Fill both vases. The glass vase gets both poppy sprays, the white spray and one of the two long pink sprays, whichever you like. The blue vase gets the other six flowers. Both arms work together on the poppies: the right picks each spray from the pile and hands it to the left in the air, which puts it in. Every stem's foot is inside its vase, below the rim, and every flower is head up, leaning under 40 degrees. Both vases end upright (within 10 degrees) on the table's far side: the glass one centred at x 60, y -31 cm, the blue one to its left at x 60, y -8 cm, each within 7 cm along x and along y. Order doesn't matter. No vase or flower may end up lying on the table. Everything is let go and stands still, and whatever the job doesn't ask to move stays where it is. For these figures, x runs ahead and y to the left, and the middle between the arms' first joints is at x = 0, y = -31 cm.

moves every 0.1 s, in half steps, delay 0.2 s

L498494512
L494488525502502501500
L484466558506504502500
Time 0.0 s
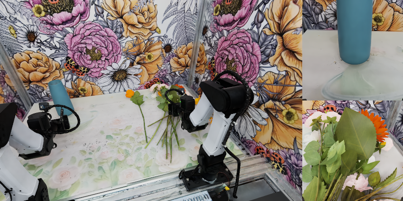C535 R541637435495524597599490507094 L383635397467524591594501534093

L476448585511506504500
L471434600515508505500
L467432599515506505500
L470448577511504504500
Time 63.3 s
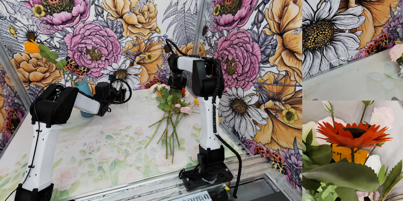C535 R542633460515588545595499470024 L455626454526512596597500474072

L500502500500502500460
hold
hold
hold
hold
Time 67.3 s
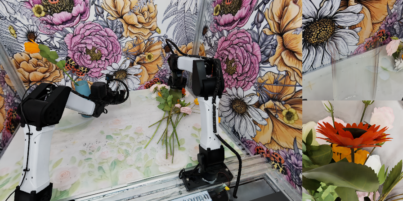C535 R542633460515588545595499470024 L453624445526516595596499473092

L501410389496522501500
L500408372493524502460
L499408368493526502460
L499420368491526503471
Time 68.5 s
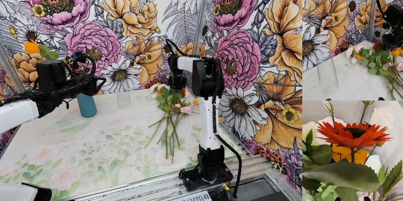C535 R542633460515588545595499470024 L450578393551515585586496449046

L498458439501512503500
L499484462497508503500
L501498475497506503500
L502500480497506501500
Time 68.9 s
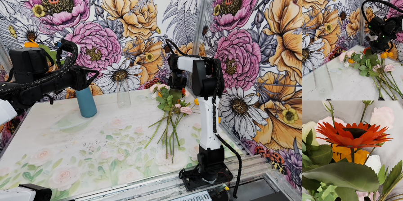C535 R542633460515588545595499470024 L449566383556513582583498444046

L501498482
L501496482
L501496484
L502494486
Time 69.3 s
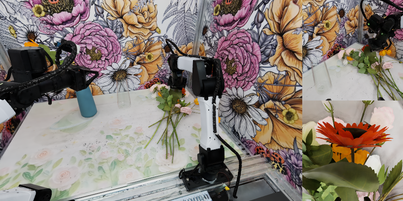C535 R542633460515588545595499470024 L449567382556515581582497443046

L501494490
L500498494
hold
hold
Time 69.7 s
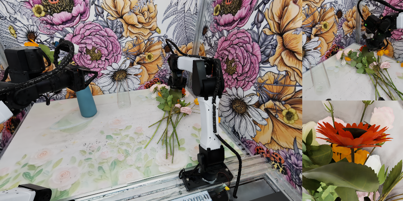C535 R542633460515588545595499470024 L449566380558514580581497442046

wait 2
R500506506502498501492
R500512513504498501492
R500526521504498501495
R501544525
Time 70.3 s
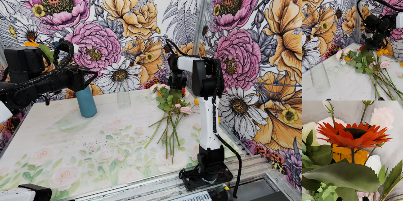C535 R542633461514588545595500470019 L449566380558514580581497442046

R505562525
R508566521
R510552516
R509540513
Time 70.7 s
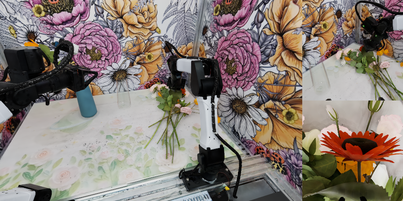C535 R542637465514587547596501471017 L449566380558514580581497442046

R507534511
R508536509
R507534504
R508534502
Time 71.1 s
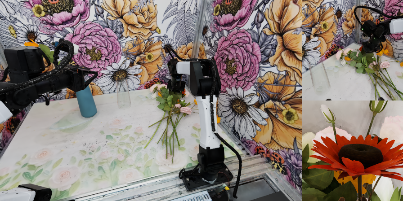C535 R542641467514587548596501471017 L449566380558514580581497442046

R506532502
R508534502
R506534500494498500500
R508536496492500500500
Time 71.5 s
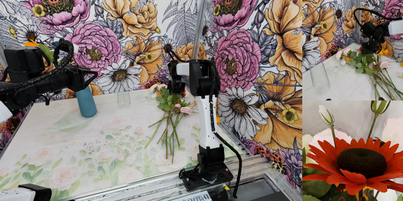C535 R543644469514587548596501471017 L449566380558514580581497442046

R508538494492500500500
R508538494492500500500
R508538494492500500500
R508538494490500499500
R508538494490500499500
R507536492490500499500
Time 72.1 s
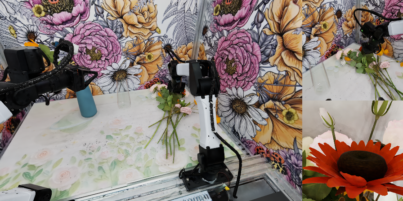C535 R543644469513586549596502471017 L449566380558514580581497442046

R507536490490500499500
R505536489490500499500
R505536489490500499500
R506534487490500499500
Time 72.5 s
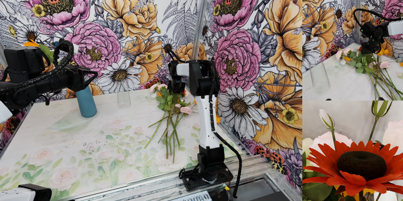C535 R543644470513586549596502471017 L449566380558514580581497442046

R506536487490500499500
R506536487490500499500
R506536487490500499500
R507534485490500499500
R505534485488500498500
R505534485488500498500
R505530478488500498500
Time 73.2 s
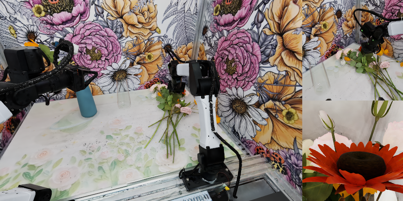C535 R543644471513586550596502471017 L449566380558514580581497442046

R504524474486500498500
R504514468486500498500
R502502461486500498500
R498492458488500498500
R497482455488500498500
R497478455488500498500
R496474457490500499500
R497474461492500500500
R498476466492500500500
R497476468494500500500
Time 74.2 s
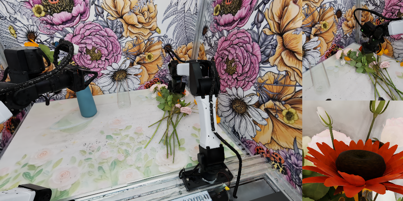C535 R543644469514586548596501471017 L449566380558515580581497442046

R498474472
R494466486
R494460494506502502500
R495460496508502502500
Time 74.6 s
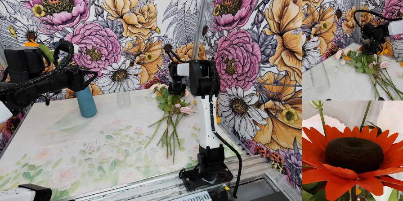C535 R544646465515589542596498471017 L449566380558515580581497442046

R494460500508500502500
R493468502508500500500
R495484503
R497498503
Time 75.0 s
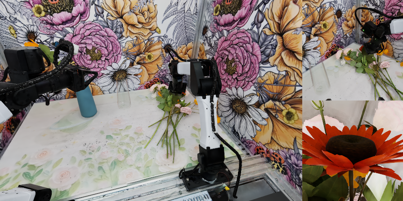C535 R544642464514589544596499470017 L449566380558515580581497442046

R499504502
R503504503
R503504503
R503504503
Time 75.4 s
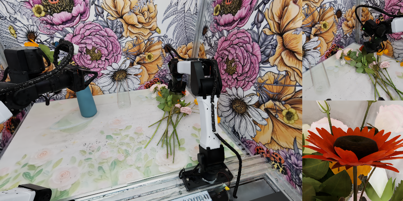C535 R543641464514588545596500471017 L449566380558515580581497442046

R503504503
R503504503
R501504503
R501504503
R501504503
R501504503
R500504500
R502506501500500500505
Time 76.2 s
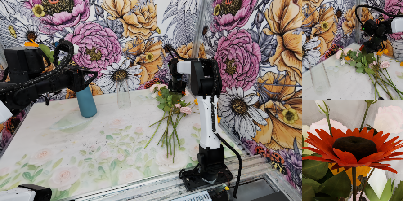C535 R543640465514588545596500471017 L449566380558515580581497442046

R502508501498500499505
R504508501
R504510501
R505512504
R505516506
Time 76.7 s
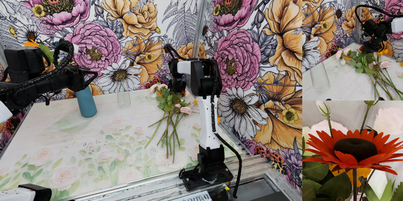C535 R543640465514588546596500471021 L449566380558515580581497442046

R505522510500500500500
R504524514
R506528514
R507534513
R508536509
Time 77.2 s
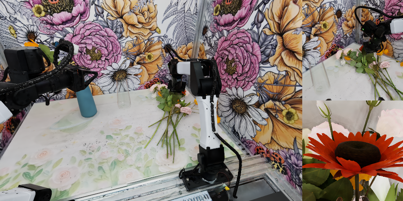C535 R543642466514587547596500471021 L449566380558515580581497442046

R509536505
R511532504
R511530504
R512530502494500500500
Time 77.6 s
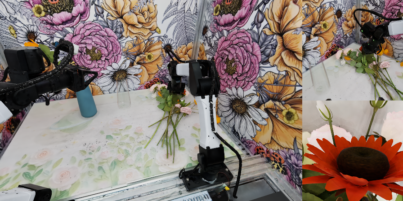C535 R543645468514587547596501470021 L449566380558515580581497442046

R511530499492498500500
R509526497494498500500
R507518498
R505512497
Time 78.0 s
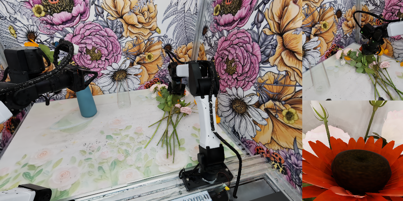C535 R543647469514587547595500470021 L449566380558515580581497442046

R505514497
R506514495
R505514497
R501512496
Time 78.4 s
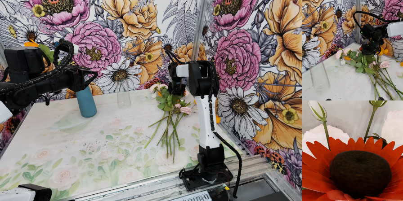C535 R544647469515587547596500470021 L449566380558515580581497442046

R499510497
R497506497
R497502497
hold
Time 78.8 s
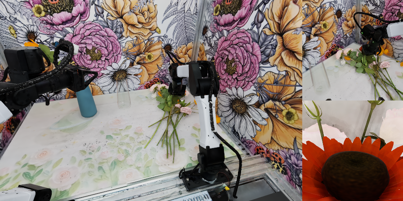C535 R545649469514588546596500471021 L449566380558515580581497442046

hold
hold
R500498500500500500479
R500498500500500500479
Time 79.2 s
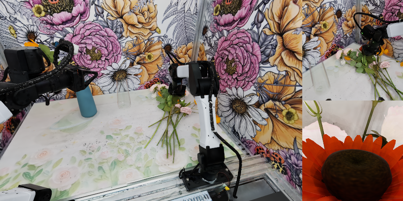C535 R544649468514588545596500471021 L449566380558515580581497442046

R500498500500500500493
hold
hold
hold
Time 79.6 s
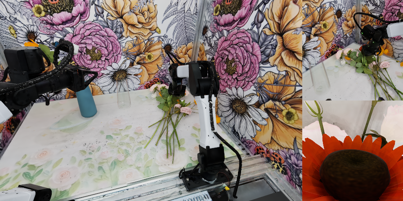C535 R544649468514588545596500471004 L449566380558515580581497442046

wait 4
R503496503
R505494506499498497497
R511488518
R518480529501494498497
R529466549505492497497
R537456557506490495497
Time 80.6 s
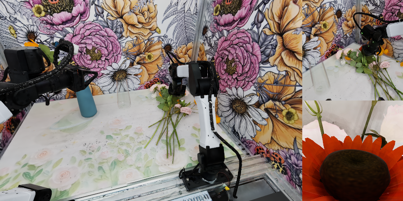C535 R545649469514589544596499472004 L449566380558515580581497442046

R540440569512490495497
R538430573514492494497
R533412563519494491497
R529398555524496491497
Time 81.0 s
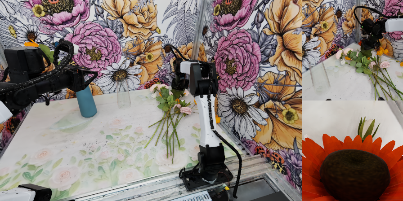C535 R551642479514586548597499475004 L449566380558515580581497442046

R522384532528498490497
R517374518531502487497
R511362499534504485497
R505328491542506486497
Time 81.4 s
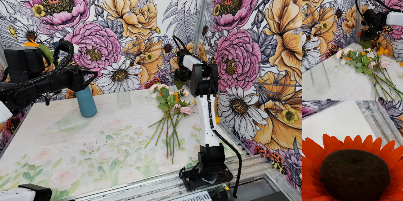C535 R554630487515581557597498477004 L449566380558515580581497442046

R504342493539504489497
R493340489540502491497
R483350486538500491497
R463356472537492497497
